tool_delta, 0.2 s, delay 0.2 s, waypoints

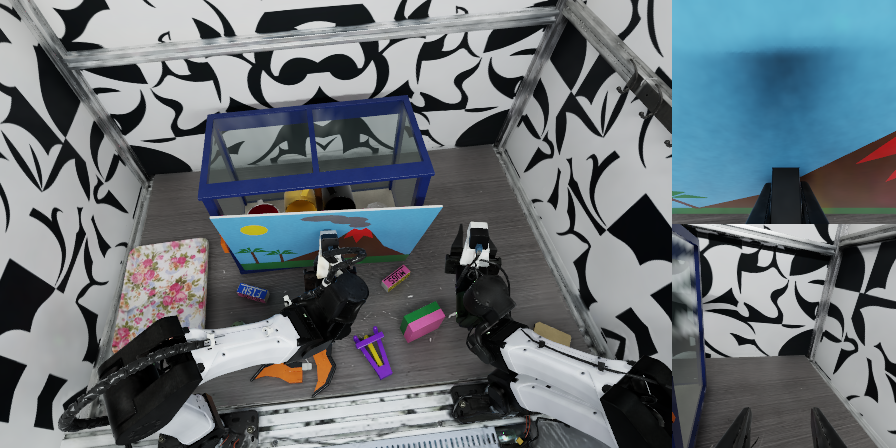R 267 664 422, 18 -6 98, 97 -17 -19, 40. L -37 693 395, -9 23 97, 100 5 8, 14. Camera 889, -2 83 56, 100 3 0

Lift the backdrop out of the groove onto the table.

R500499500500500500501 L570482410503514504486
